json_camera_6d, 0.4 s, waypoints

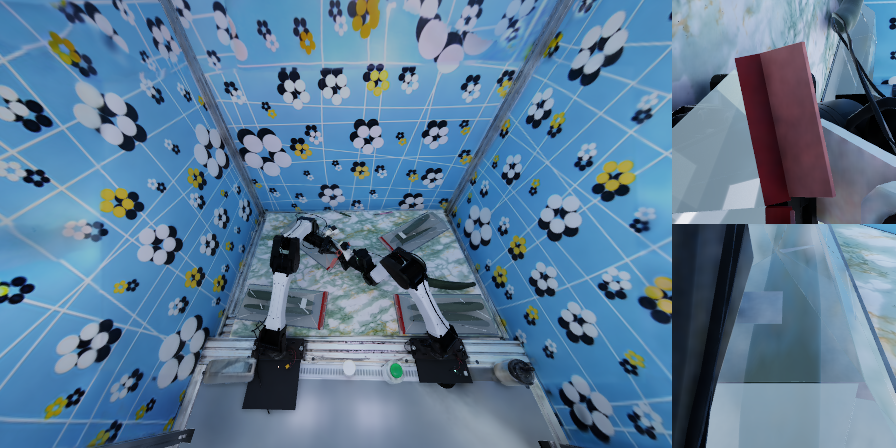R 9 154 1045, -73 -30 61, 64 -59 48, 23. L 10 138 979, 88 47 4, 26 -40 -88, 1. Camera 915, -4 -65 -76
{"right": {"position": [0.009, 0.154, 1.045], "rotation": [-0.217, -0.745, -0.631, 0.645, -0.594, 0.480], "gripper": 0.023}, "left": {"position": [0.010, 0.138, 0.979], "rotation": [0.400, -0.785, 0.473, 0.258, -0.399, -0.880], "gripper": 0.001}}

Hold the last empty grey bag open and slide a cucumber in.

{"right": {"position": [-0.012, 0.134, 1.047], "rotation": [-0.152, -0.708, -0.690, 0.648, -0.599, 0.471], "gripper": 0.020}, "left": {"position": [0.007, 0.137, 0.978], "rotation": [0.394, -0.779, 0.488, 0.250, -0.420, -0.873], "gripper": 0.000}}
